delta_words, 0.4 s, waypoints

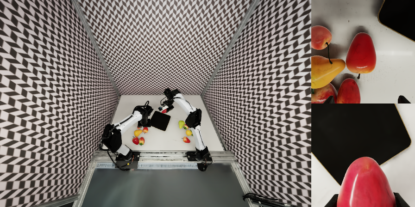R 95 732 506, -26 97 -3, -56 -12 82, 52. L -103 760 341, 1 100 0, 100 -1 3, 67. Camera 882, -1 78 63, 100 1 0

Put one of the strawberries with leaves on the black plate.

R left 4 down 5 near 5 tipnear 1 tipright 1 close 3 L left 1 down 46 near 2 cw 4 close 1
